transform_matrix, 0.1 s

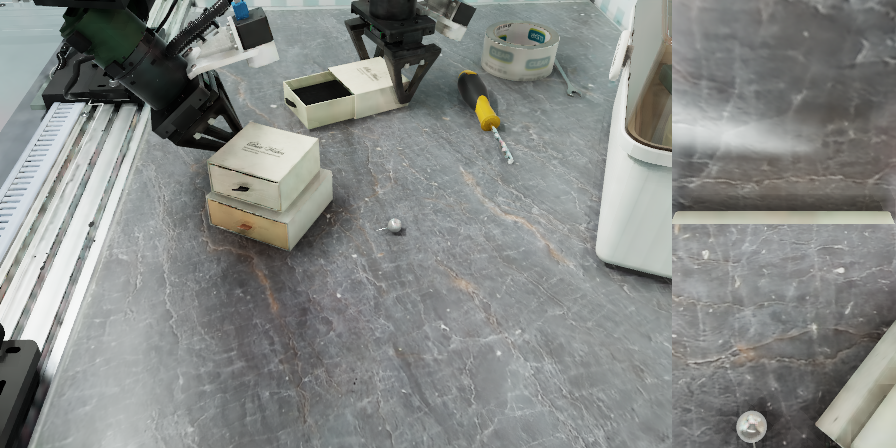R 169 45 40, 62 10 -78, 21 -98 4, 23. L 352 207 25, -2 1 -100, 38 -93 -1, 79. Camera 247 -517 388, 4 77 -64, 100 -6 -1
right matrix: 0.760 0.208 0.616 0.169 0.187 -0.977 0.100 0.045 0.623 0.040 -0.781 0.040; gripper: 0.023
left matrix: 0.926 0.378 -0.016 0.352 0.378 -0.926 0.008 0.207 -0.012 -0.014 -1.000 0.025; gripper: 0.079

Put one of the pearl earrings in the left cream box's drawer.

right matrix: 0.749 0.232 0.621 0.181 0.190 -0.973 0.134 0.060 0.635 0.018 -0.773 0.037
left gripper: 0.077
